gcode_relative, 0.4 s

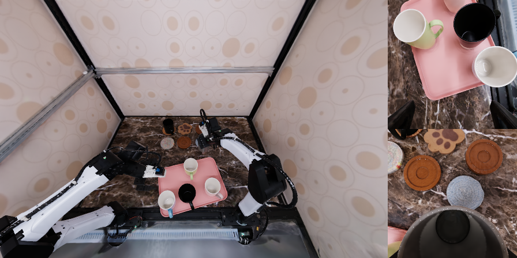R 390 -134 139, 46 24 -85, 45 -89 -1, 80. L 149 121 183, 3 -51 -86, -99 11 -10, 95. Camera -61 -58 798, 64 -1 -77, -1 -100 0

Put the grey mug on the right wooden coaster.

T1 G91 G1 X43.3 Y2.7 Z4.2 A0.0 B0.1 C-7.7 S65.4
T2 G91 G1 X-25.4 Y-2.0 Z-3.4 A0.4 B0.0 C-7.3 S95.3
